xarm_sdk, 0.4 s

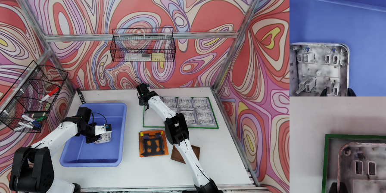R 584 -47 50, 60 -2 -80, -5 -100 -1, 2. L 304 235 79, 21 -26 -94, -97 -20 -16, 23. Camera -100 -44 873, 66 1 -75, -1 -100 -3
right.set_servo_cartesian([584.2, -46.5, 49.8, -179.1, -36.6, -3.1])
right.set_gripper_position(20)
left.set_servo_cartesian([304.2, 234.8, 79.2, -170.3, -17.1, -81.1])
left.set_gripper_position(214)

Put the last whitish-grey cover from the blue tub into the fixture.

right.set_servo_cartesian([580.8, -46.7, 27.6, -180.2, -34.7, -2.5])
right.set_gripper_position(0)
left.set_servo_cartesian([298.7, 234.5, 51.6, -174.5, -16.2, -80.4])
left.set_gripper_position(215)
